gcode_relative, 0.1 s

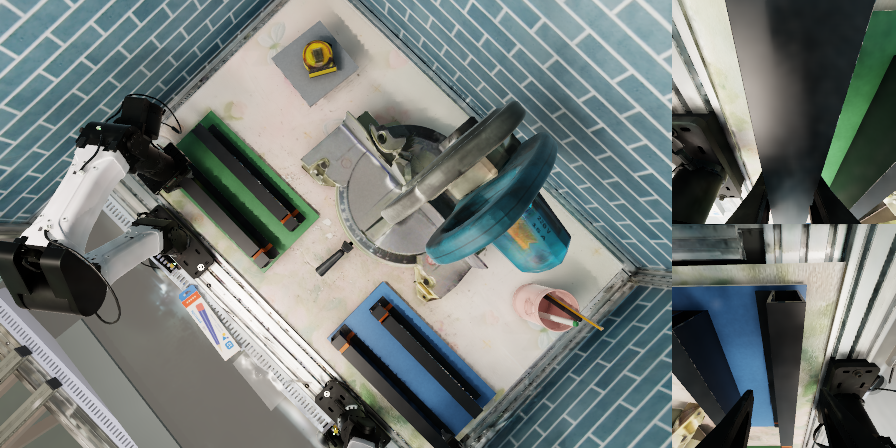R 113 -445 103, 0 12 -99, -100 0 0, 57. L 131 382 76, 0 -14 -99, 100 -1 0, 30. Camera 280 24 909, 3 4 -100, 70 -71 0

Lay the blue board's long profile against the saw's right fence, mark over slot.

T1 G91 G1 X0.1 Y0.0 Z-12.0 A0.1 B0.1 C0.0 S57.5
T2 G91 G1 X0.0 Y0.0 Z-5.3 A0.2 B0.0 C0.1 S0.0
